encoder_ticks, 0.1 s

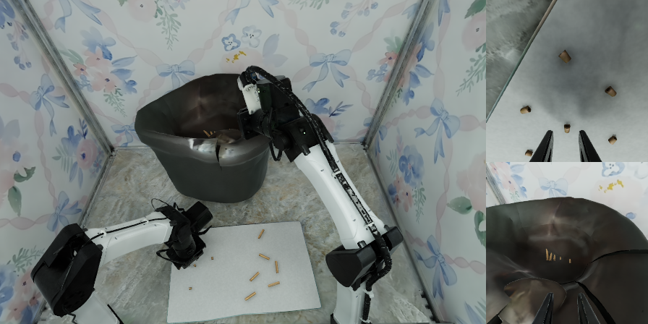R joints 30 106 131 -50 0 -1, 447 -58 424, 79 44 -43, 49 -87 1, 24. L joints -39 96 59 -52 -1 -83, 216 128 34, 0 0 -100, 68 -74 0, 25. Camera -115 -73 876, 66 3 -75, 0 -100 -4
2384,3257,3543,1476,2054,2036,24,1605,3145,2715,1459,2038,1109,25

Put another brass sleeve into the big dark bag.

2394,3168,3497,1383,2061,2043,25,1605,3145,2715,1459,2038,1109,25
